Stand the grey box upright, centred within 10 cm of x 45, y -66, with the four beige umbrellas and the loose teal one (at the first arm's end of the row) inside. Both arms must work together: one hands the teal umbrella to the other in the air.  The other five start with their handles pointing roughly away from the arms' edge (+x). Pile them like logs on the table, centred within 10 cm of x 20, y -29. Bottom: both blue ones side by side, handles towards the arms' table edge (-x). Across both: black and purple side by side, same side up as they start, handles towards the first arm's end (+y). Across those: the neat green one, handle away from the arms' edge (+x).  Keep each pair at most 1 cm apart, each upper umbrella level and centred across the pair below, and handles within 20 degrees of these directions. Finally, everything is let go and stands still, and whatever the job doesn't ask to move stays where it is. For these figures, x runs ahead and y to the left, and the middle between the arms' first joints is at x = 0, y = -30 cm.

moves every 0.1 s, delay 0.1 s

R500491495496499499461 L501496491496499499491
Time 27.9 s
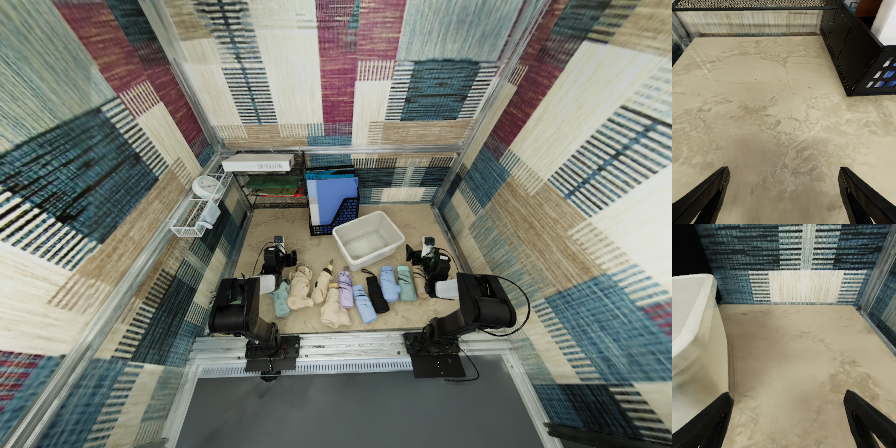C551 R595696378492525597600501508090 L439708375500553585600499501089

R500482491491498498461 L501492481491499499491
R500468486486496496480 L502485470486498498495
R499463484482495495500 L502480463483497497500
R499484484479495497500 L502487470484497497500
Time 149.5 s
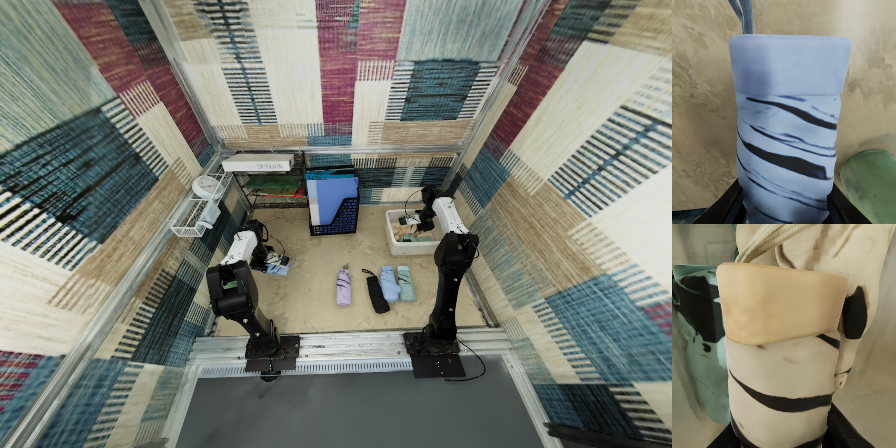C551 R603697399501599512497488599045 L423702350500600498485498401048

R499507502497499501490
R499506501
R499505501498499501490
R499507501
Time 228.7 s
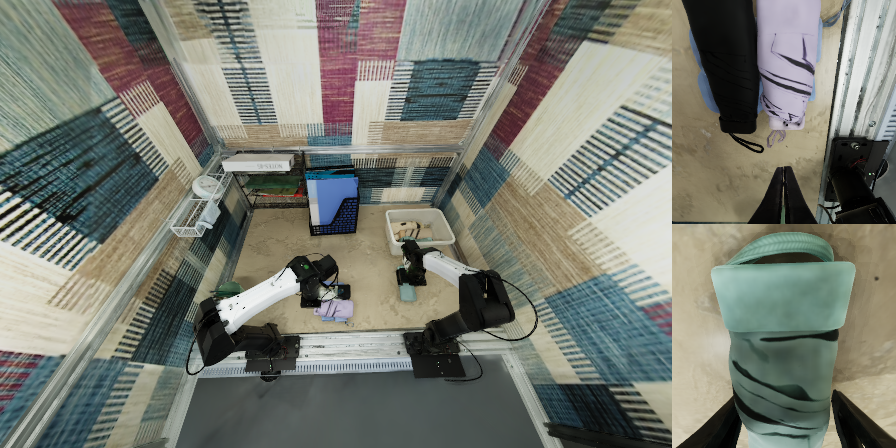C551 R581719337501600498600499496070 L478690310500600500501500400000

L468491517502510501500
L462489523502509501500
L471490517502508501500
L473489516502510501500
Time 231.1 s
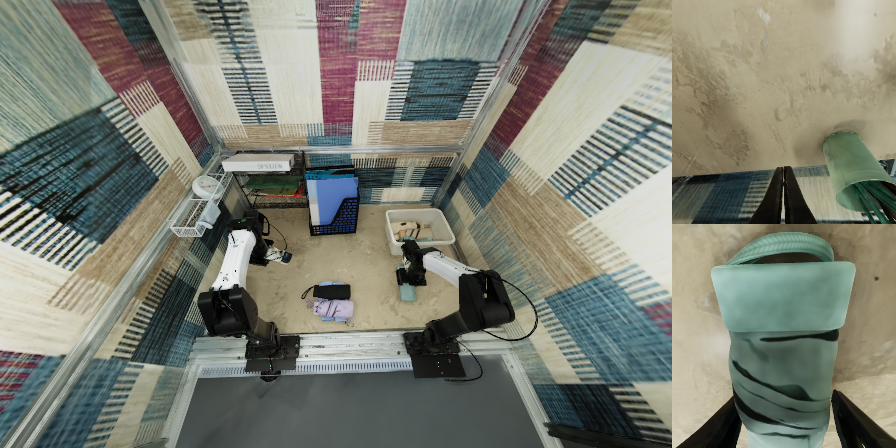C551 R581719337501600498600499496070 L430680345497600506482506402000

L495497501
L496497501
L497498499
L499498497
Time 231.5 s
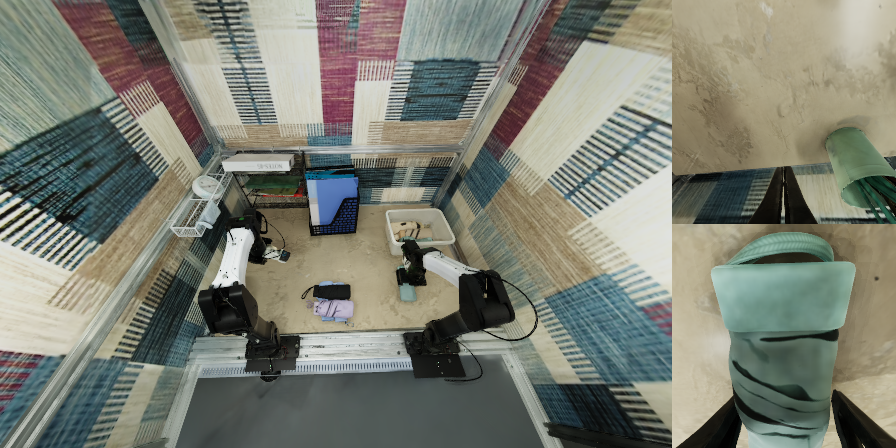C551 R581719337501600498600499496070 L429679347497600507481506402000

L500498496
L500498496
L500498497
L500499497
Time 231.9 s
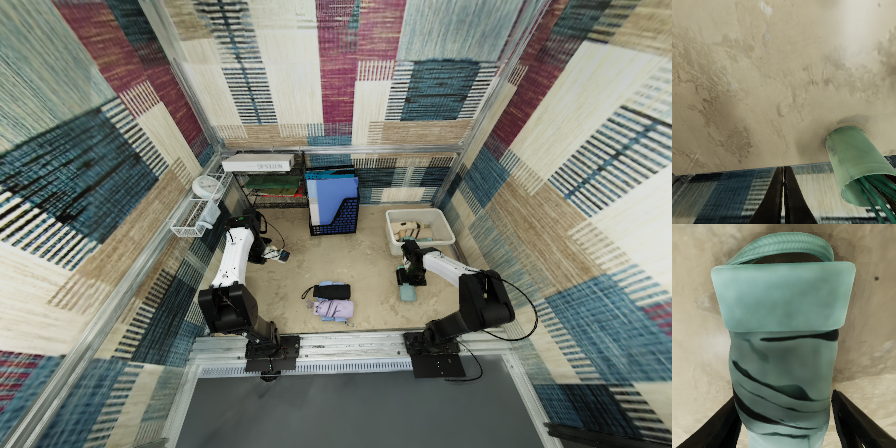C551 R581719337501600498600499496070 L428679346497600506481505402000

L501500498
hold
hold
hold
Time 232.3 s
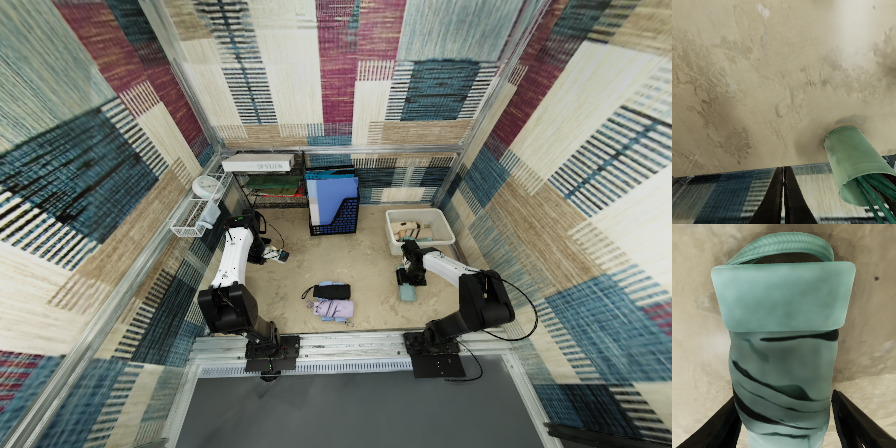C551 R581719337501600498600499496070 L428679346498600505480505402000

hold
L513499499
L525498497501499499500
L538497495501497498500
L545496493502495498500
L542495490502493498500
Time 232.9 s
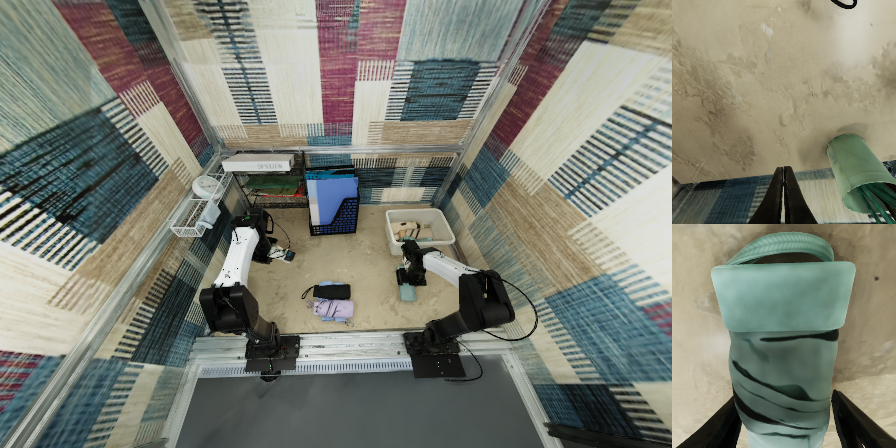C551 R581719337501600498600499496070 L436679346499600506478505403000

L541496488502492498500
L541499488501491498500
L541501488500491498500
L541506489500490499500
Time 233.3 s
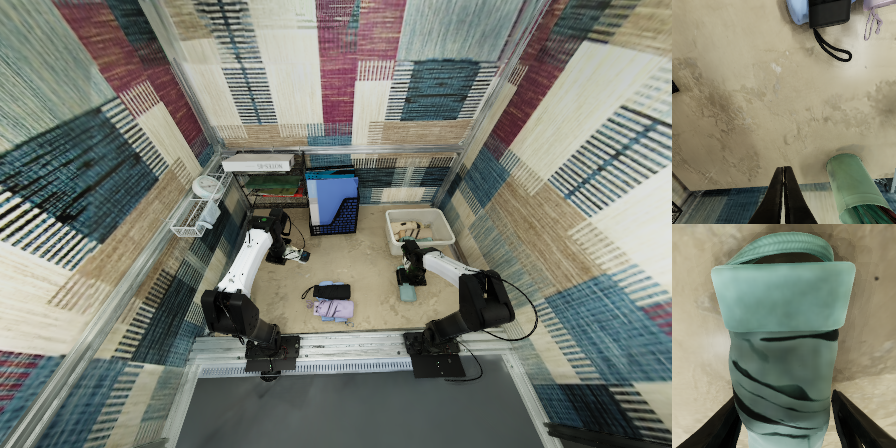C551 R581719337501600498600499496070 L451677345501600507480507402000

L540509490499490499500
L538512492499490500500
L537517495499490501500
L537523497499490501500
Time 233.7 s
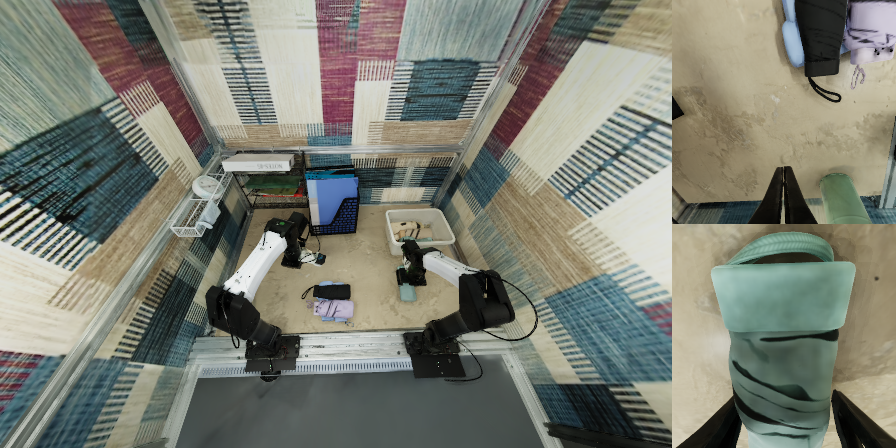C551 R581719337501600498600499496070 L465679341503600506483506402000

L536527497498490502500
L536527498499490502500
L537526500499491502500
L535524500500491502500
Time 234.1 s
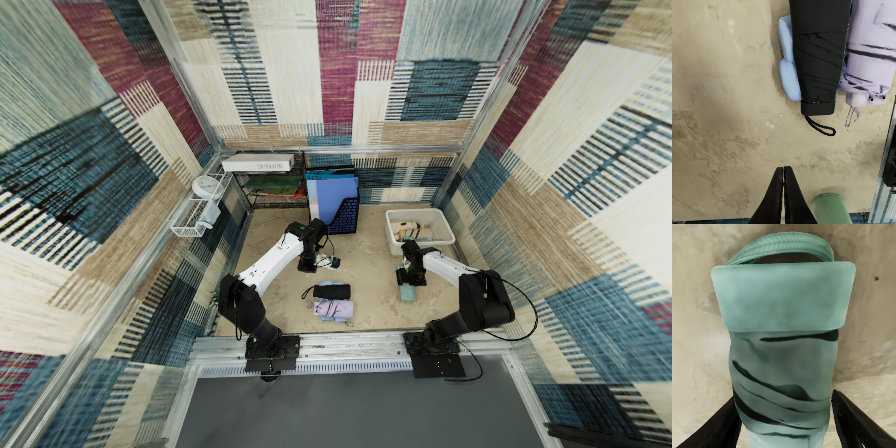C551 R581719337501600498600499496070 L478686339502600501488501401000

L525518501501492502500
L521514502502493501500
L519511502502494501500
L519511502502495501500
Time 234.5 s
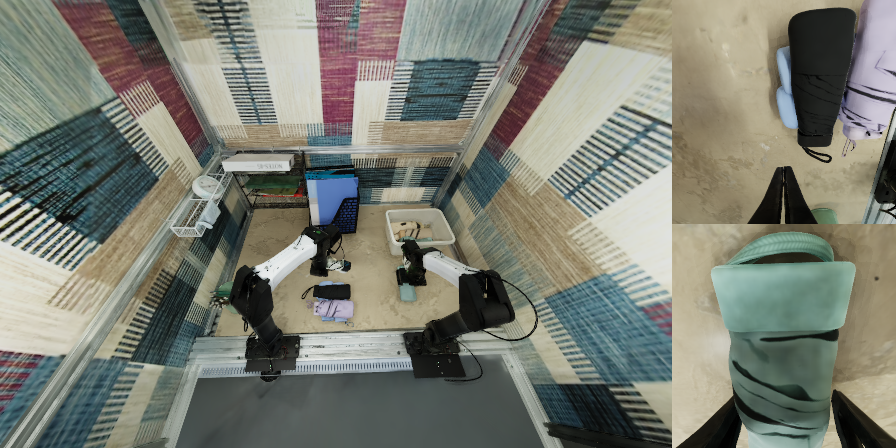C551 R581719337501600498600499496070 L486691337501600498492498400000

L518510503502496501500
L516507504503496500500
L514504505504496500500
L513503505503497500500
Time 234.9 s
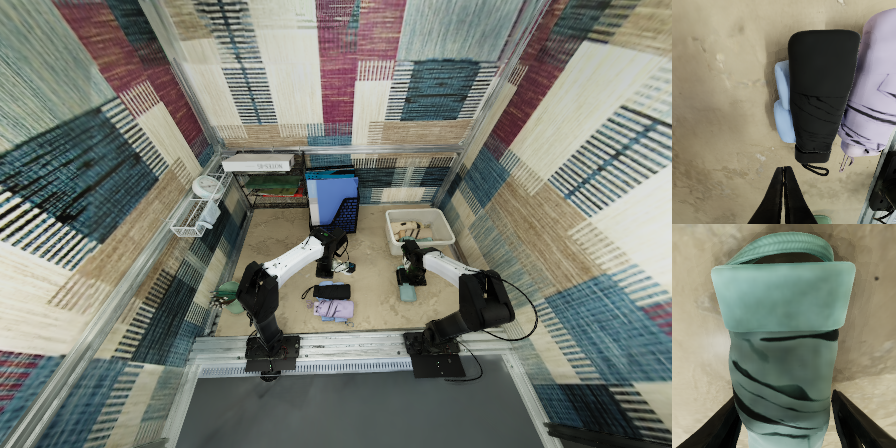C551 R581719337501600498600499496070 L490695336499600496494496400000

L513503505503497500500
L512504505503497500500
L511504503503498500500
L509503503503498500500
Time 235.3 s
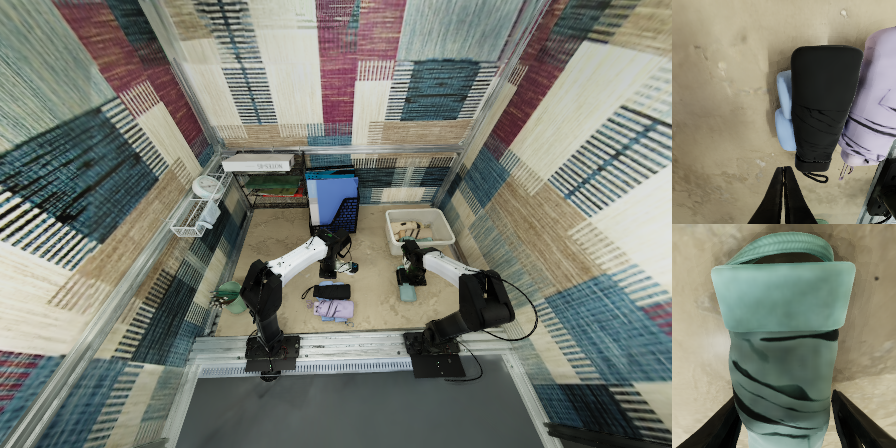C551 R581719337501600498600499496070 L493696336499600496496496400000

L507501504503498499500
L506500505503498499500
L505500505503499499500
L505500504503499499500
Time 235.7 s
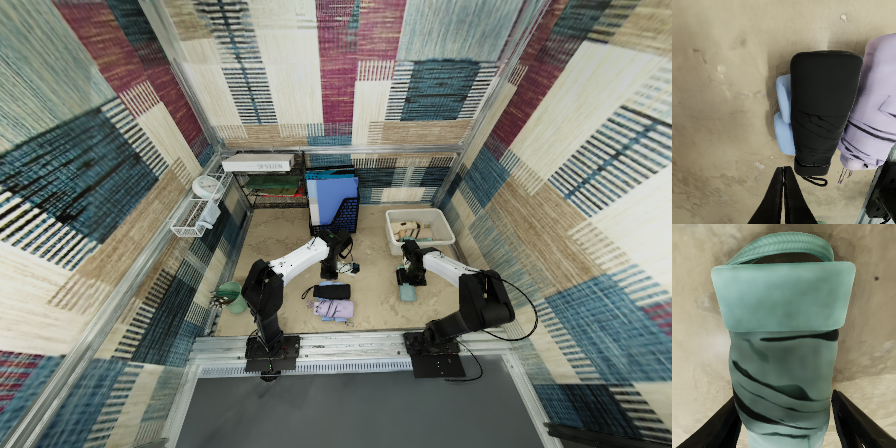C551 R581719337501600498600499496070 L494697336499600496496496400000

L505500504503499500500
L504500503
L502500503
L500500502
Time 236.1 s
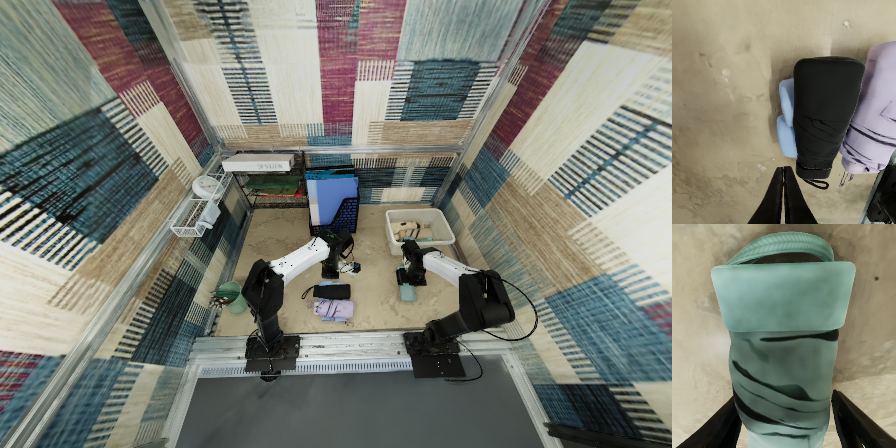C551 R581719337501600498600499496070 L495697337500600498497498400000

hold
hold
hold
hold
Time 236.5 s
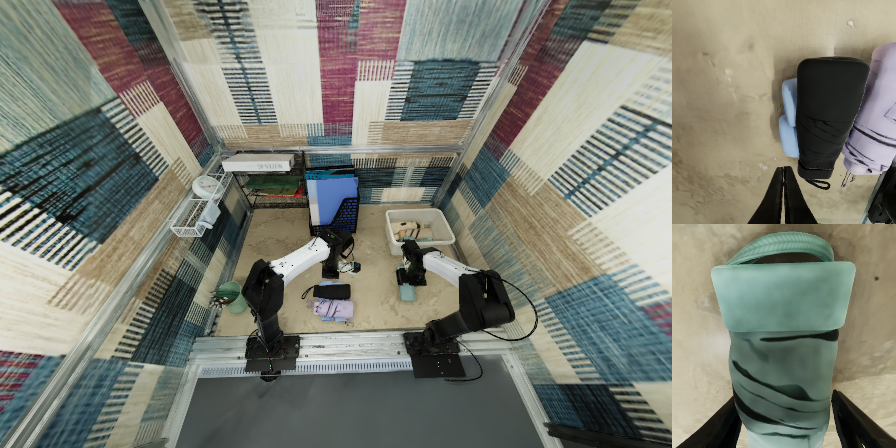C551 R581719337501600498600499496070 L495697337499600499497499400000

hold
L500505499
L500510499
L500518498
L498525496
L497531495
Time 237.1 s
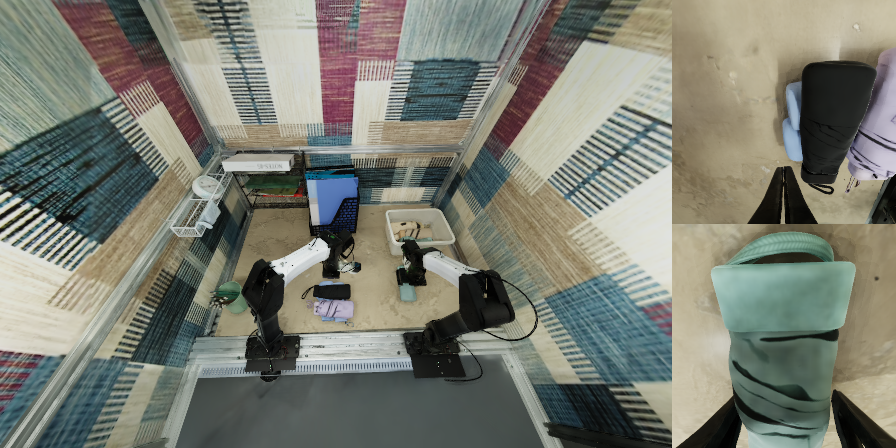C551 R581719337501600498600499496070 L496698338500600500497500400000

L498532496
L499529497
L499526497
L500520498
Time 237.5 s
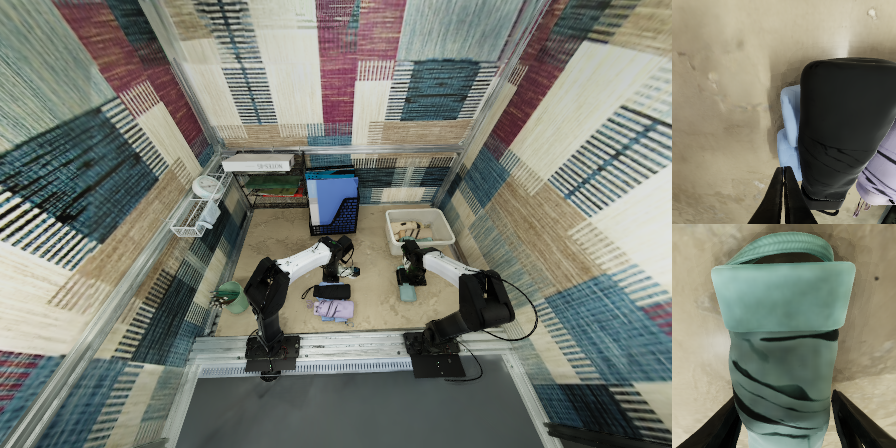C551 R581719337501600498600499496070 L495707337499600499497499400000

L499516497
L498511495
L497509491
L496507488
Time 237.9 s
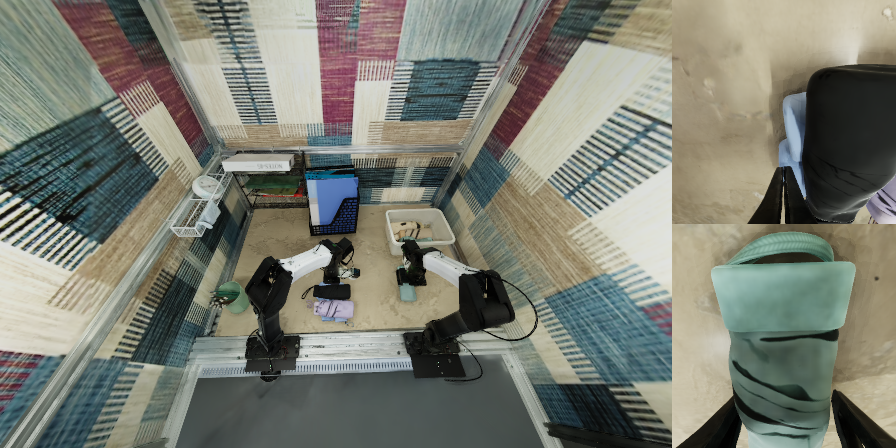C551 R581719337501600498600499496070 L496710338500600500497500400000

L496505485
L495503485
L495501484
L495498486
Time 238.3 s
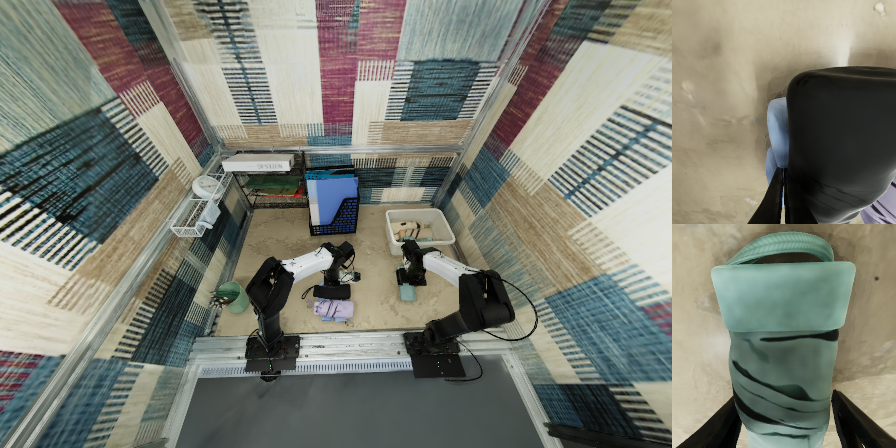C551 R581719337501600498600499496070 L496712334498600498497498400000

L496496487
L496495488
L495496489
L495497491
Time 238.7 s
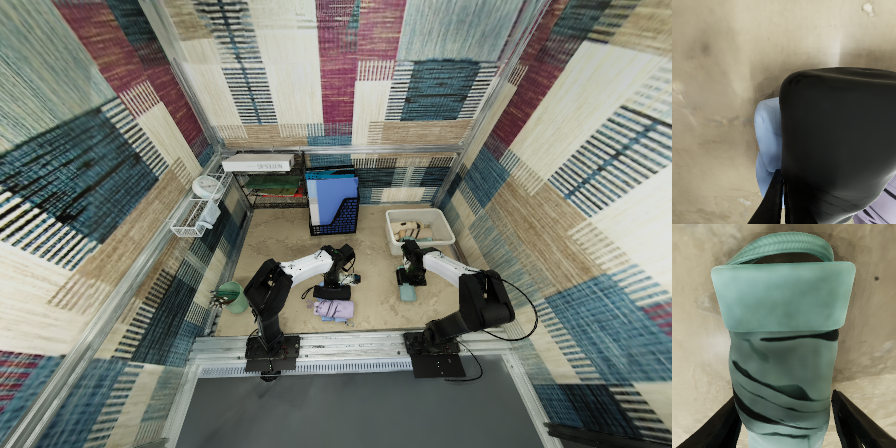C551 R581719337501600498600499496070 L496712332498600499497499400000

L495497492
L495491495
L495484498
L495469503
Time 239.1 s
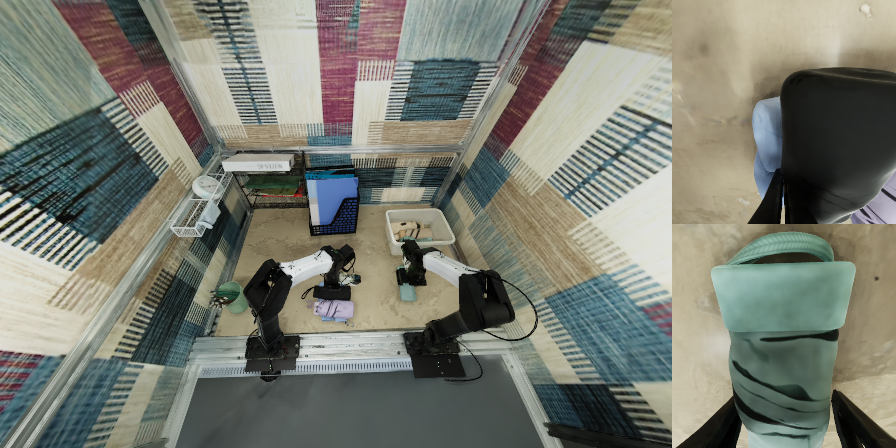C551 R581719337501600498600499496070 L496712332498600499497499400000

L496455507
L489447509
L477446508499502500500
L461457503498503501500
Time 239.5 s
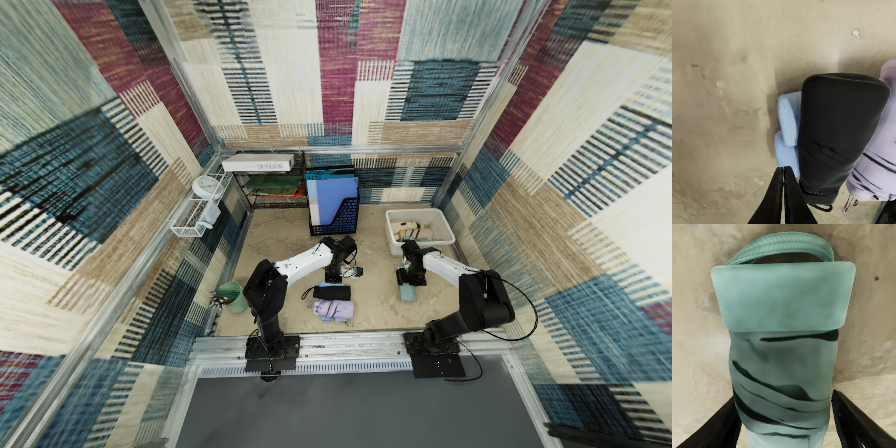C551 R581719337501600498600499496070 L497701337500600501498501400000

L453466499498505502500
L456475496498506502500
L456481495499507501500
L455486496499508501500
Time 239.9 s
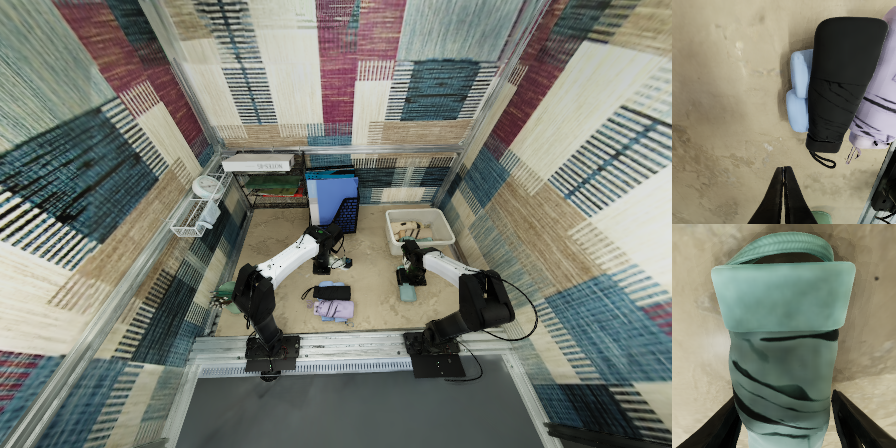C551 R581719337501600498600499496070 L486691340500600501498501400000

L451488497500507501500
L449490496499508501500
L450491496499509501500
L451492495499509501500
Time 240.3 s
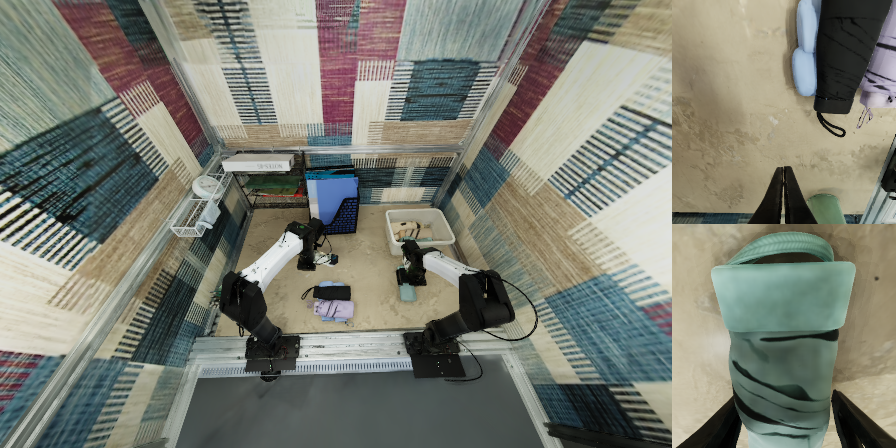C551 R581719337501600498600499496070 L472687342500600503496503400000

L453492495499509501500
L453492494499510501500
L454492494499510501500
L455492494499510501500
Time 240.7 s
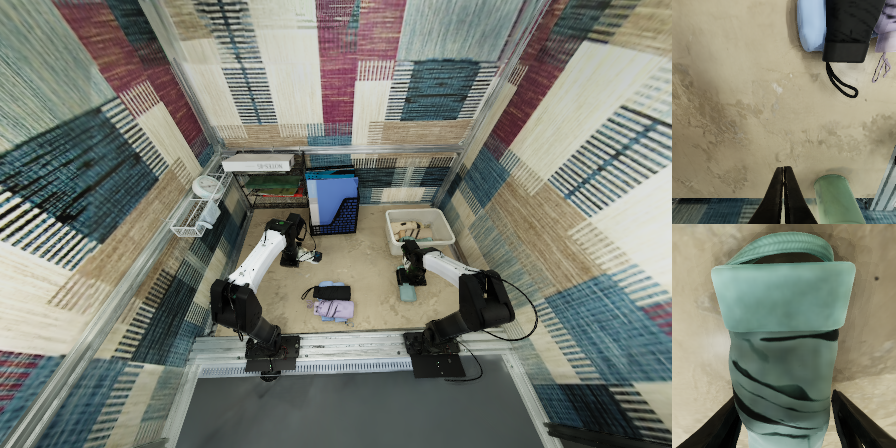C551 R581719337501600498600499496070 L456684345499600504493504400000

L456491494500510500500
L459490495500510500500
L472490495501509499500
L479489496501509499500
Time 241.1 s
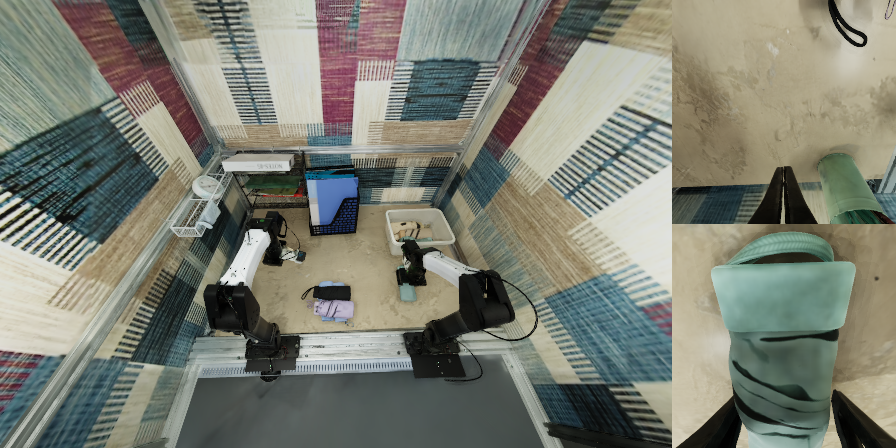C551 R581719337501600498600499496070 L441683345497600503489503401000

L483490496501508499500
L482491496501506499500
L484492496500505498500
L488494495500505498500
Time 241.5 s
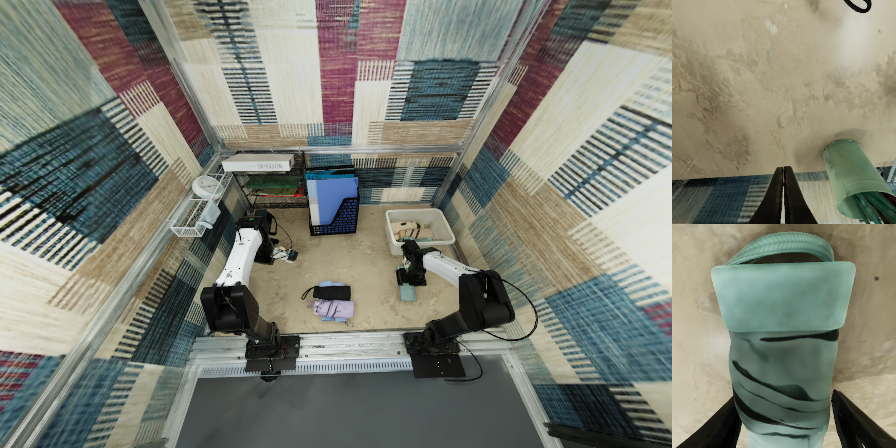C551 R581719337501600498600499496070 L434681346496600505485505401000

L491495495500505498500
L494497495499505498500
L494497496499504497500
L494497496499503497500
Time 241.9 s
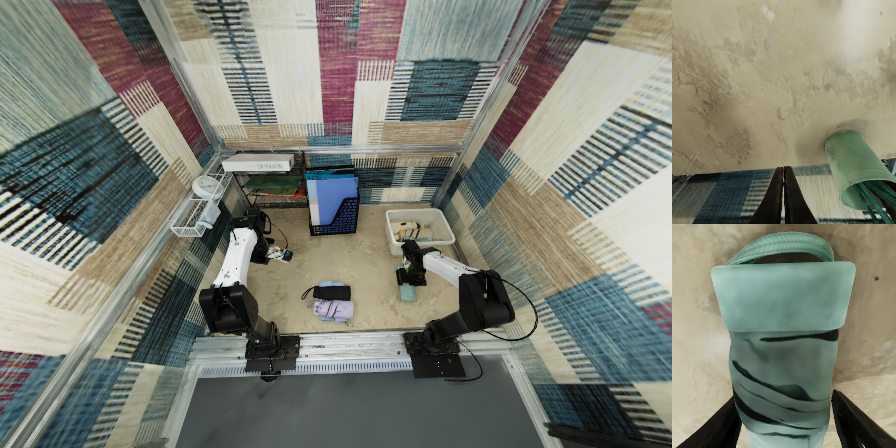C551 R581719337501600498600499496071 L430680347496600506482505402000

L493498496499503497500
L497499495498503497500
L500499495498502497500
L502500495498502497500
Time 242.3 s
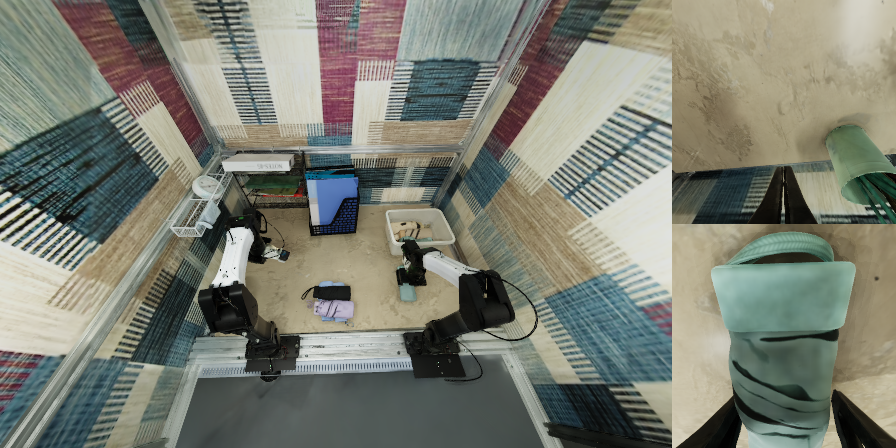C551 R581719337501600498600499496071 L428679347496600507481506402000

L503500495498502497500
L503500495499502497500
L502500495499501497500
L502500496
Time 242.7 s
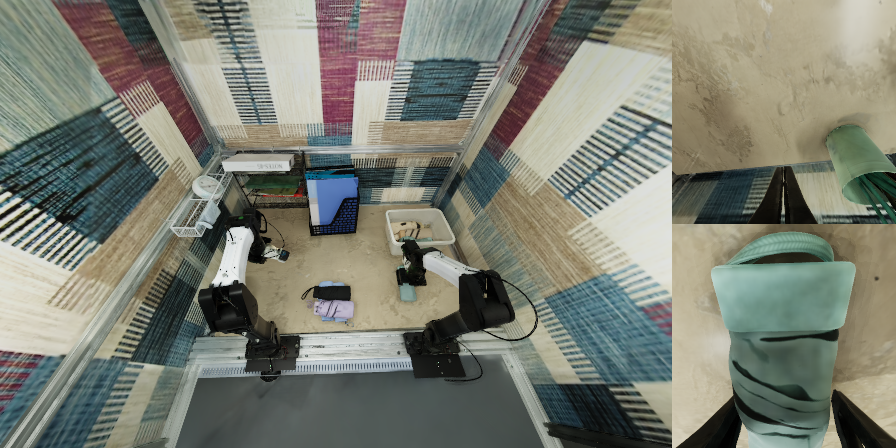C551 R581719337501600498600499496071 L428679347497600506480505402000

L501500496
L501500497
L501500498
hold
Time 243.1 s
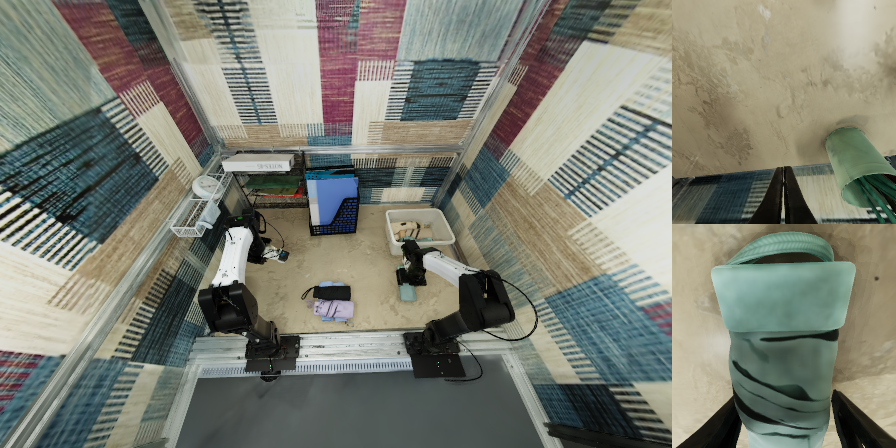C551 R581719337501600498600499496071 L428679346499600505480505402000

hold
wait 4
R500500500500500500465
R500500500500500500465
R501500500500500500482
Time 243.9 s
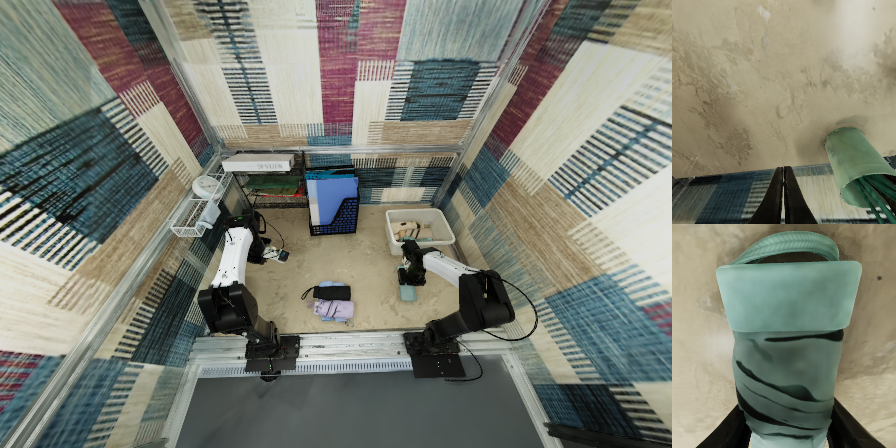C551 R581719337500600498600500496051 L428679346499600506480505402000

R501500500500500500489
R500500500500500500489
R500500500500500500489
R500492500
R500485500
R499470500
R498457501
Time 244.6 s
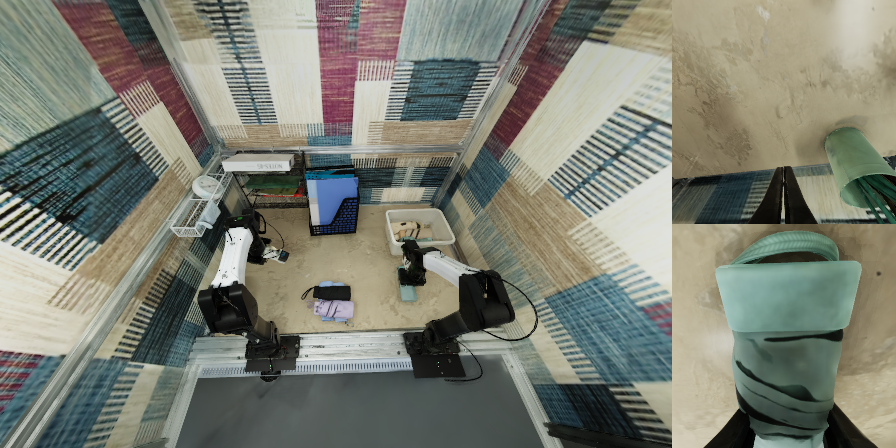C551 R581718337500600497600499496047 L428679346499600505480505402000

R489449499
R480449493
R469461485500501500490
R465471481
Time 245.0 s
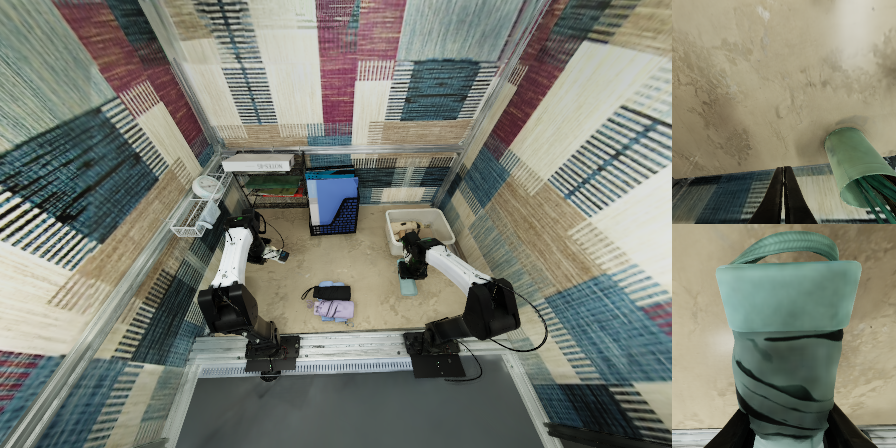C551 R576704338499600501600501498047 L428679346499600505480505402000

R464478481499504500490
R477483488500506500490
R475484492501506500490
R471484492502506500490
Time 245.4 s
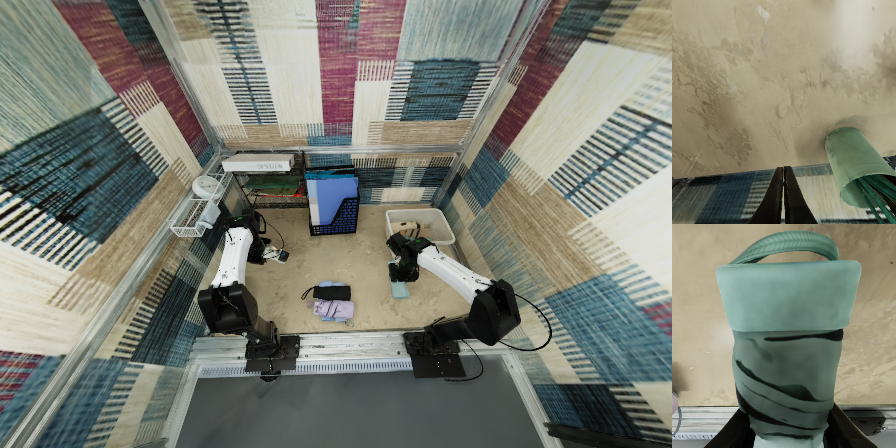C551 R565699333500600499600500500047 L428679346499600505480505402000

R462482490502505500490
R469486493502505500490
R471488493501506500490
R469489492501506499490
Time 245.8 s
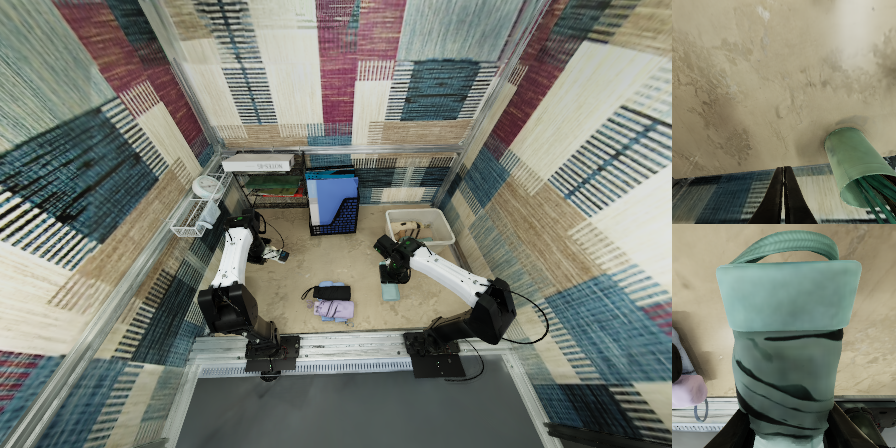C551 R554695330499600501600501500047 L428679346499600505480505402000

R462486491501505499490
R469488494502505500490
R470491495502506500490
R469493493502506499490
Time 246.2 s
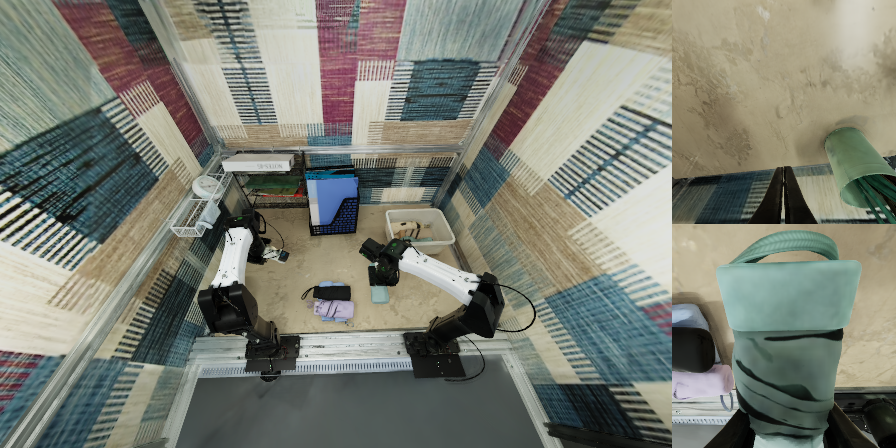C551 R543692326498600501600502499047 L428679346499600505480505402000

R461493492502505499490
R468494494502504500490
R469495494502505500490
R468497494502505500490
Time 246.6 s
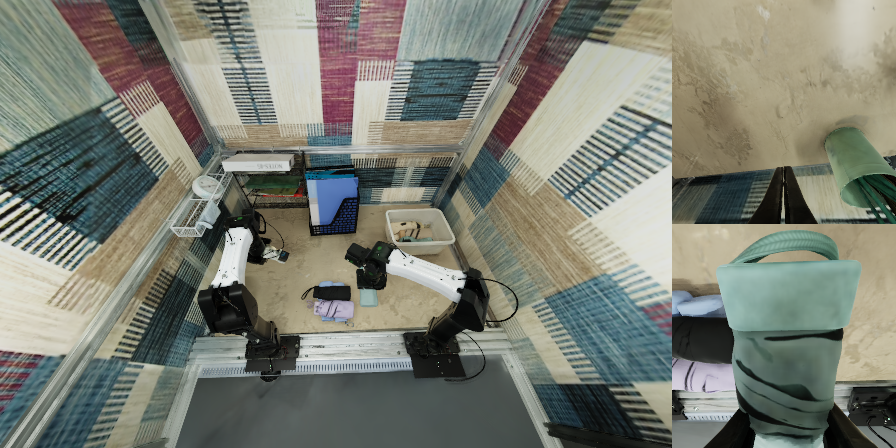C551 R532691323499600501600501498047 L428679346499600506480505402000

R460498493503505500490
R467499493503504500490
R468499494503504500490
R466498495503504500490
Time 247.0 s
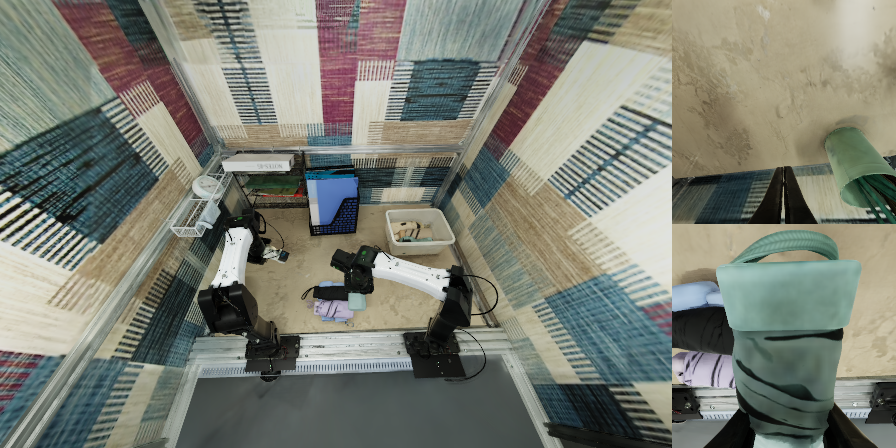C551 R520691319499600502600501497047 L428679346499600506480505402000

R458498494504504500490
R466499494503503500490
R469502493503504499490
R470504494503504499490
